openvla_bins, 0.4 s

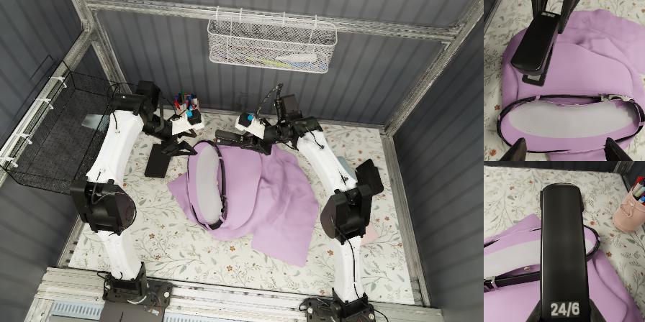R 7 -62 923, -80 15 58, 16 -88 45, 30. L -151 -53 868, 67 33 66, 10 85 -52, 60. Camera 971, 3 -53 -85

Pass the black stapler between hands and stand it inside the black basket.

114 136 120 127 121 114 52 128 128 128 128 128 128 162
